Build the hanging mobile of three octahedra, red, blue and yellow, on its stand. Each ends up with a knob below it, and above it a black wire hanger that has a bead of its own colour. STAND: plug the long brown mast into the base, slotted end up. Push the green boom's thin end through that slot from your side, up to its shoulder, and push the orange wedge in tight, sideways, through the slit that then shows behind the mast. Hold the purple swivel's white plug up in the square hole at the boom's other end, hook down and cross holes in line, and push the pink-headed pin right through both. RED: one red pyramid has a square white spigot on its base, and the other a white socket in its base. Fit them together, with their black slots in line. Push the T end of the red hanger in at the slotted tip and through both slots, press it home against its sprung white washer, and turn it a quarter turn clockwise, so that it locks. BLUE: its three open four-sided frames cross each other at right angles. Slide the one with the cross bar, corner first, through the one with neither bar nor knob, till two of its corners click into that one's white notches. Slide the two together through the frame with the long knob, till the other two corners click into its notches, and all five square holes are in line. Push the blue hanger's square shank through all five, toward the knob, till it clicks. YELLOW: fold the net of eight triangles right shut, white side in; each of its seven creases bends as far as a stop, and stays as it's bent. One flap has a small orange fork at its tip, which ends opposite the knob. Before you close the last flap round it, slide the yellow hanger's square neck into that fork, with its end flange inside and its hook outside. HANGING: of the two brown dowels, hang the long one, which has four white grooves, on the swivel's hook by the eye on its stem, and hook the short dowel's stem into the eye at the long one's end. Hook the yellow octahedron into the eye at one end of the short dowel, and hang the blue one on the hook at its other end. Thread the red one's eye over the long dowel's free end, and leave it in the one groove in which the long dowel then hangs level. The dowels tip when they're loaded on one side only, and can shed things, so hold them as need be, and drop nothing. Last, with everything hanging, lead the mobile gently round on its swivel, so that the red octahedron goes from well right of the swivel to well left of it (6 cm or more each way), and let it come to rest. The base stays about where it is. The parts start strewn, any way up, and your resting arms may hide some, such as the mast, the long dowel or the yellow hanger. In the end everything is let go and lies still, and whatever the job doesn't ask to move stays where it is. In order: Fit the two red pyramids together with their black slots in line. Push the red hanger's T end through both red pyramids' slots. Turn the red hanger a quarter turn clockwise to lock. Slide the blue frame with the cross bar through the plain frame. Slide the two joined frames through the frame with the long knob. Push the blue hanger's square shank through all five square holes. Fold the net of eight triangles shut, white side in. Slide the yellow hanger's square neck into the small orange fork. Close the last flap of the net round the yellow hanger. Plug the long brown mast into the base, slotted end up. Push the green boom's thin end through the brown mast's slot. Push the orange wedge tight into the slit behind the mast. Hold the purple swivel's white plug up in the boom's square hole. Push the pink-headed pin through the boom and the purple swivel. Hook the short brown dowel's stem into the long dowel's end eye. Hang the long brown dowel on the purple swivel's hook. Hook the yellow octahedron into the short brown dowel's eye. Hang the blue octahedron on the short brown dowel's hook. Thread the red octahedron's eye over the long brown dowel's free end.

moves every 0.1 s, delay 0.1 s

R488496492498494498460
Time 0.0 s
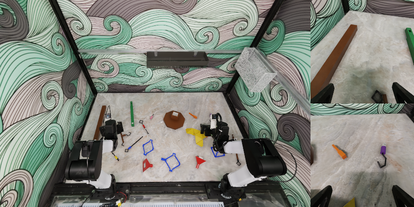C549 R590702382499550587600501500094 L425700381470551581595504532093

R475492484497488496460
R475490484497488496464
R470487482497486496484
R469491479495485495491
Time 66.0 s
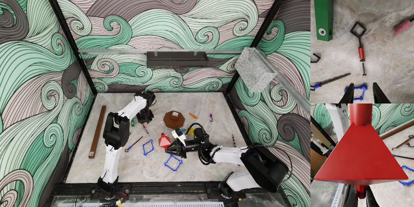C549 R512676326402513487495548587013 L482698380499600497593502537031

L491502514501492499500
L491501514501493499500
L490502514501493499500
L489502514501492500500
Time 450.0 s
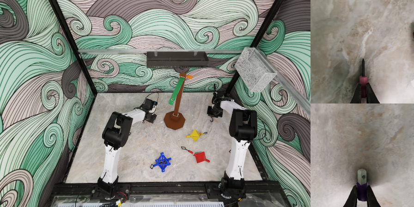C549 R607714408511596527595498469015 L493714405521586547587505452010

L498501499
L498501499
R499487500 L498489500
R500475499 L498478501
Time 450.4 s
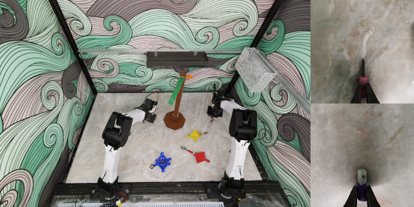C549 R607714407511596526595498469015 L493714405520586548588506452010

R493463498504498501490 L496464499501501500491
R487454498508496501490 L495451499503503500491
R474448491515493502490 L496437497509509500491
R463443487522490503490 L498426497515514500491
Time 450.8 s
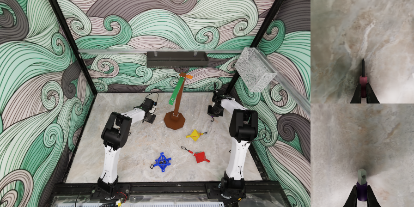C549 R606709405510596525595498470015 L491712402517588544587507451010

R455443485528489505490 L499423495518518501491
R454444493532488506490 L499429491518521502491
R454445498534488506490 L500435490517522503491
R455444500535489506490 L500438489517523503491
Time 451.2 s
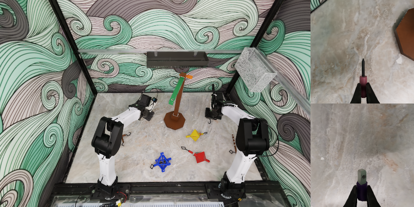C549 R593698395504591540598504480015 L489695400521582553579518441010

R454443499535489506490 L502437489518523503491
R454441498536489507490 L503435487518524503491
R454439497536489508490 L504434487518524503491
R455438496536489508490 L504434486518525502491
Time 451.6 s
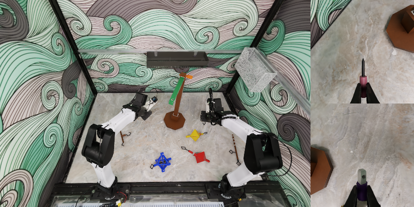C549 R579689389495579561599511494015 L487681396526576559565531431010

R454437494536489508490 L505435484518525502491
R454437493536489509490 L505436482518525503491
R455436491536490509490 L508437480518526503491
R457435490536491509490 L509436480518526503491
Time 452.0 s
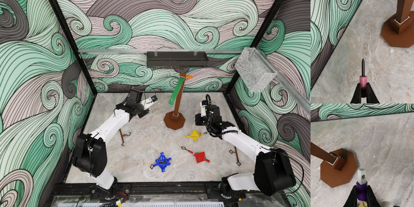C549 R564679383482562576598515511015 L486667392534569563549545425010

R458433489536491509490 L510433480518527503491
R459431487537491510490 L511428480519527502491
R461430486537492510490 L513424478520528501491
R461430484537492510490 L514424475520529501491
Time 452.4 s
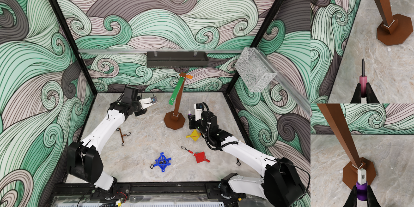C549 R550669377469542586595515526015 L486655387543565563529556422010

R462428482537492511490 L515426472520529502491
R463427481537492511490 L515428471520529502491
R465426479537492512490 L516430468519530502491
R465426477537492513490 L516431466519530502491
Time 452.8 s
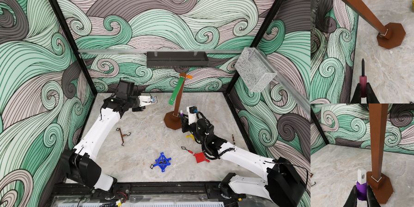C549 R535659371457519588590511541015 L489640382554559560507568427010

R466429476536492512490 L519432464519531502491
R466431474535492512490 L521436461518531502491
R477433478530494512490 L524451464513526500491
R488435482526496512490 L525467469508521499491
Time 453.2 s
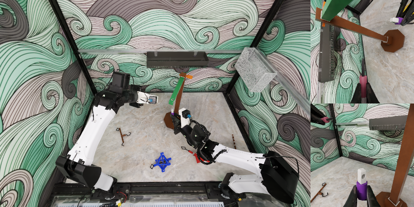C549 R521649365446496584584503554015 L492623376564553556487579440010

R497437486522498512490 L526481474504517499491
R499439488519498512490 L523482479504513498491
R501449489515498511490 L516480484504510496491
R503456491513499510490 L513478485505508495491
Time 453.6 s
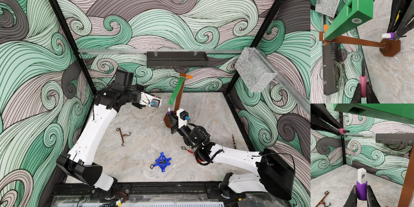C549 R517641362444485581582498557015 L497621371569554549478579443010

R504460492511499509490 L513478486505507495491
R504460492510499509490 L515477485505507495491
R505460492510499509490 L515477485505507495491
R505461492509499509490 L513477487505506494491
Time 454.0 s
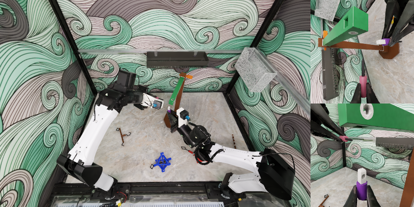C549 R516638362444482581582498557015 L500621369570554546476579444010

R506463492509499508490 L512477488505505494491
R506464491509499508490 L510477490505504494491
R506466491508499508490 L507477491505503494491
R506467491508499508490 L505477493505503494491
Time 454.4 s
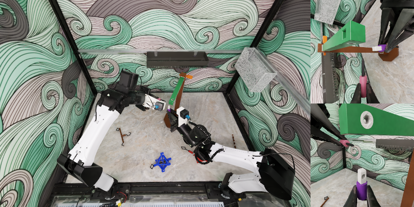C549 R516637362444481581582498557015 L502621367571554544474579445010

R506466491508499508490 L505477493505503494491
R507466491509499508490 L505477493505503494491
R506468492508499507490 L505477493505503494491
R505475494507499506490 L505477493505503494491
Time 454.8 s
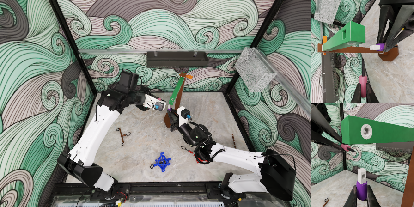C549 R516633362444478580582498557015 L503621367571554545474579445010

R503485496504499504490 L504479493504503495491
R501494498 L503484493503503496491
L501490495502502497491
L501497497
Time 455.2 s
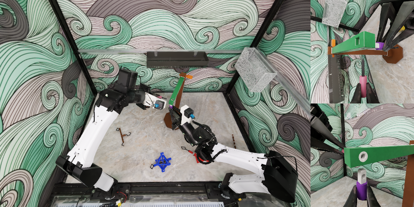C549 R518628360445472579582499557015 L503616366574549545477582448010

hold
L500504501
R500502501 L500506502
R500502501 L500506502
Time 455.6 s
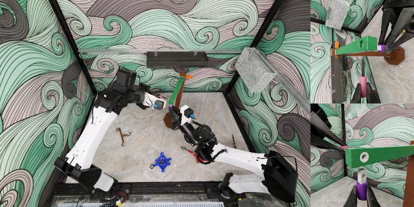C549 R517628360445471578582499558015 L504614365576548545478583449010

R501502501 L500505502
R501502501 L500505502
R500502501 L500505502
R500502500 L500505501
R500502500 L500504501
R500502501 L500502501
R500502501
R500502500
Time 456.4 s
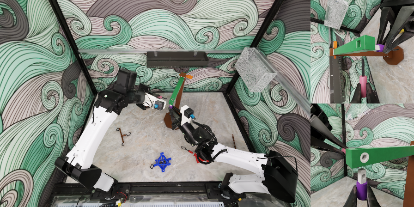C549 R517628360445471578582499558015 L504615365575548545477583449010

R500498499501501501490
R500494497502502502490
R501494498502502502490
R501494498
R501495499
R501495499
R501495499
R501495499
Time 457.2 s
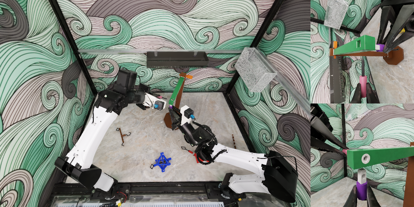C549 R517627360445471578582499557015 L504615365575548545477583449010

R501496500
R501497500
hold
hold
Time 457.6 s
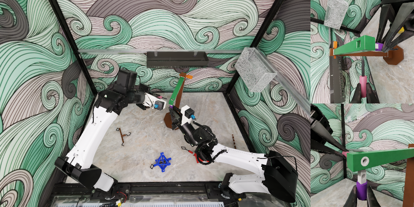C549 R518626360446469578582500557015 L504615365575548545477583449010

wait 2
R499498500
R499497500
R498495500
R498496500499499499490
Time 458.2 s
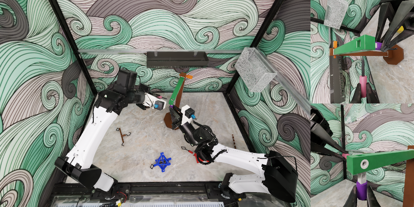C549 R518625360446468578583500556015 L504615365575548545477583449010

R499496500
R499499500
hold
R499503500
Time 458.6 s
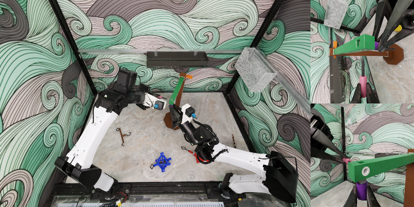C549 R518623359447467578582500557015 L504615365575548545477583449010

R499503501
R499503501
R499502500
R500502500
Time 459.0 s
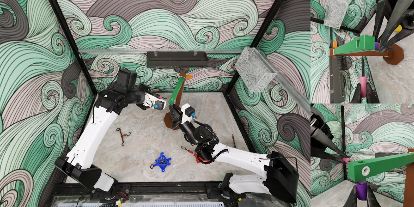C549 R517623360446468578582500557015 L504615365575548545477583449010

hold
hold
hold
hold
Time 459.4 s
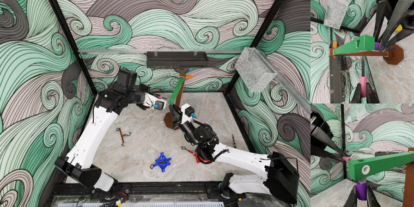C549 R517624360446470578582499557015 L504615365575548545477583449010

hold
R500497500
R500494500
R501491500
R502490501
R502492501
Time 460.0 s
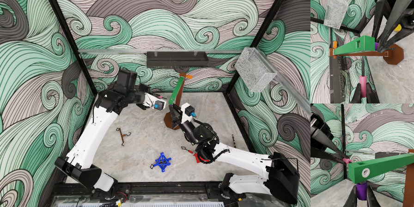C549 R517622359446469578582499557015 L504615365575548545477583449010

R500494501
R500497501
R501497501
R501498500
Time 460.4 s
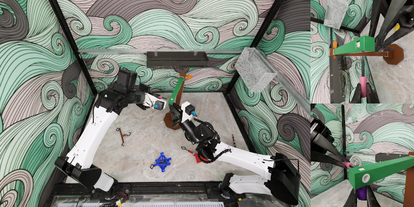C549 R517621359445470578582499557015 L504615365575548545477583449010

R501498500
R501497501
R502497501
R501498500
R501498500
R501498500
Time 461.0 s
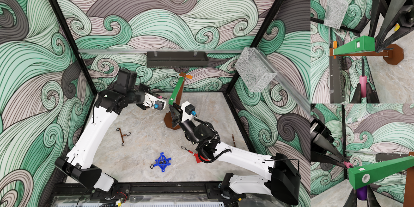C549 R517620359445470578582499557015 L504616365575548545477583449010

R501498500
R501498500
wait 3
L503500499499501500491
L505500498
L508499497498503500491
L507497497
L503495497
L500494495
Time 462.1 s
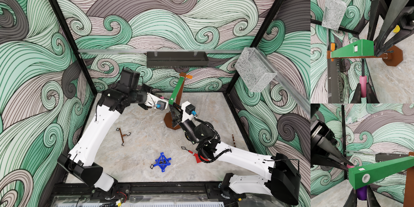C549 R517620360445470578582499557015 L506617366576550543476582448010

L499493495
L499494495
L499493495
L499495495
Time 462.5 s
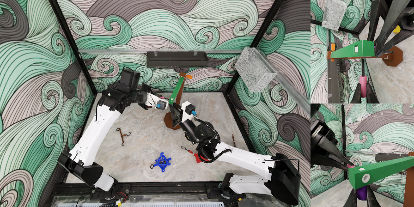C549 R517620360445470578582499557015 L506617366576550543476582448010

L500497496
L500499497
L500499498
L500499498
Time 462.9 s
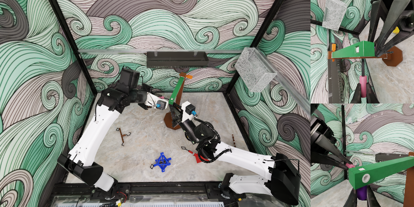C549 R517620360445470578582499557015 L506616365576550542476582448010

hold
hold
hold
L500499500
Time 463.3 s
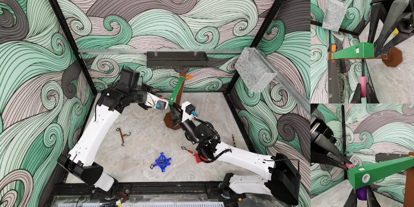C549 R517620360445470578582499557015 L506616365576550542476582447010

L499498499500499499491
L499498499
L499498499
L499498499
L499498499
L499498499
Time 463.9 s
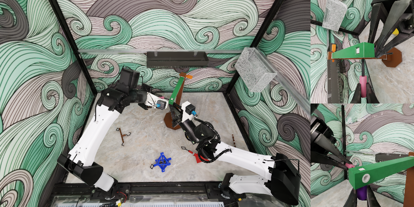C549 R517620360445470578582499557015 L506616365576550542476581447010

hold
hold
hold
L501502502
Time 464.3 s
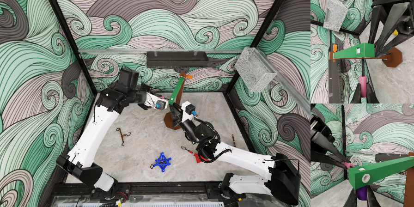C549 R517620359445470578582499557015 L506615364576549542477582447010

L501501502
hold
hold
hold
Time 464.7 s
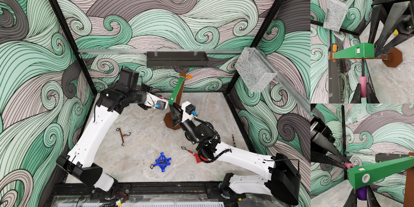C549 R517620359445470578582499557015 L506615364576549542477582447010

hold
L502501500
L504502499
L506502499
L506502499499500501491
L506501499
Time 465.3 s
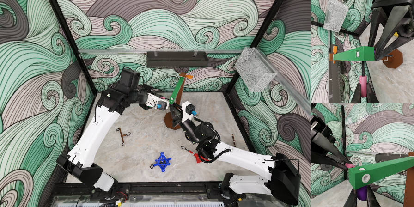C549 R517620359445470578582500557015 L507615364577548542477582448010

L506501499
L505500499
L504501500
L503501500
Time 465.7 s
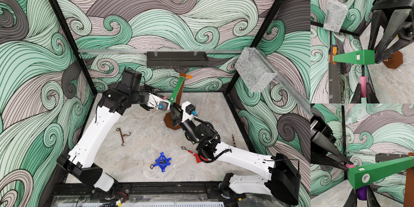C549 R517620359445470578582500557015 L508615363576549542477582448010

L503501500
L503501500
hold
hold
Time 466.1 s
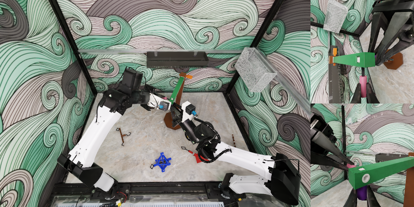C549 R517620359445470578582500557015 L509615363577549542476582448010

L499501501
hold
hold
hold
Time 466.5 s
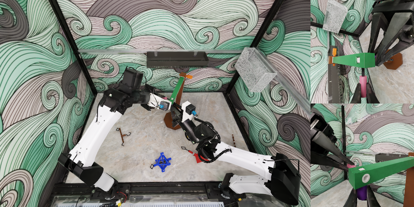C549 R517620360445470578582500557015 L509615363577549541476582447010

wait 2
L502501499
L505501498
L505501498500501500491
L507500498
L508500497
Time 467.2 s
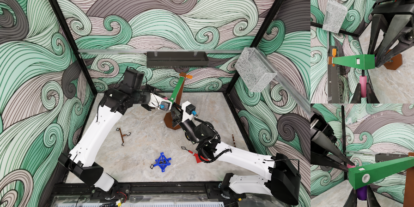C549 R517620360446470578582500557015 L510615363577549541476581447010

L508500497
L507500497500501501491
L507500497
L506500497
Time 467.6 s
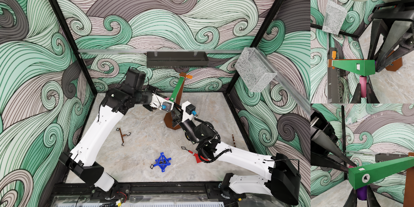C549 R517620360446470578582500557015 L512615362577550540475581447010

L503501498
L502501499
hold
hold
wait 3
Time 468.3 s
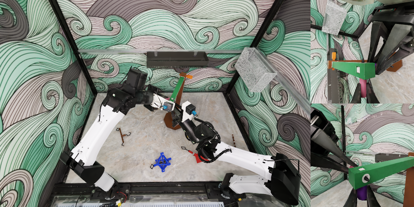C549 R517620360446470578582500557015 L513615362577550540475581447010

R500500500500500500518 L501501499500500500518
R500500500500500500518 L501501499500500500518
R500500500500500500515 L501501499500500500515
R499502500
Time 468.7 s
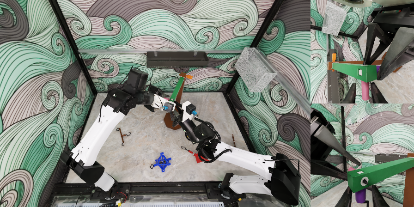C549 R518620360446469578582500557031 L513615361577550540474581447026

R499502500 L498501502
R500502500 L498501502
R500502501 L498500502
R500502501 L498500501
R500502501
